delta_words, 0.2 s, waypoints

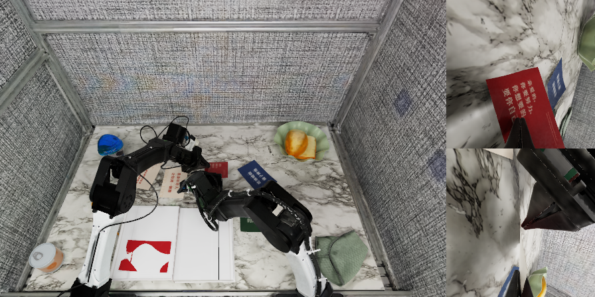R -36 825 545, 5 48 88, 0 -88 48, 1. L -69 847 614, 73 67 14, 67 -74 5, 0. Camera 888, 0 77 64, 100 0 0

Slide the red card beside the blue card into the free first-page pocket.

R right 2 up 11 away 4 tipaway 2 close 1 L left 18 up 45 near 7 tipaway 2 cw 2 tipright 4
